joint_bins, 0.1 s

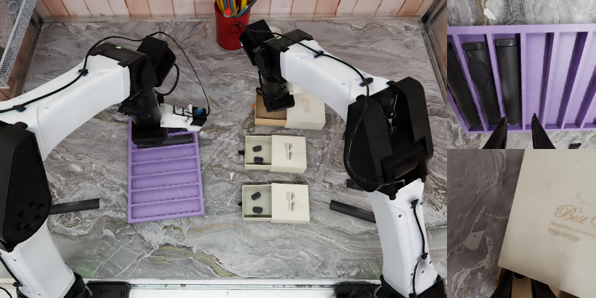R joints 27 137 113 -57 16 107, 461 -118 21, 24 -18 -95, -96 -17 -21, 21. L joints -22 113 85 -62 1 62, 339 166 60, -1 0 -100, -99 -10 1, 27. Camera 29 8 693, 40 1 -92, 0 -100 -1

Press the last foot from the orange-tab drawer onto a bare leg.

128 128 128 128 128 128 57 133 120 115 131 128 133 75
